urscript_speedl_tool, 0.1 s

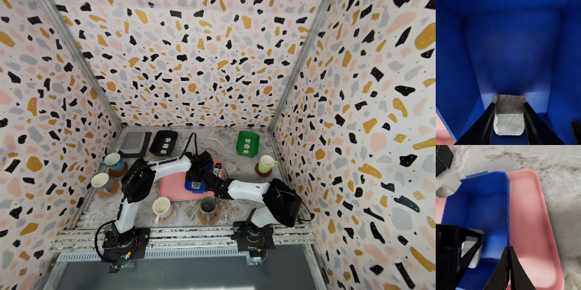R 11 833 423, -19 77 61, 97 25 -1, 4. L -77 853 444, 3 99 13, 100 -2 -9, 40. Camera 891, 4 76 64, 100 -5 0

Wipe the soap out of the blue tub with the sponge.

speedl(in_tool([0.000, 0.000, 0.000, 0.00, 0.00, 0.00]), a=5) # right
rq_move(255) # right
speedl(in_tool([0.083, -0.055, -0.173, 0.12, -0.04, -0.63]), a=5) # left
rq_move(163) # left
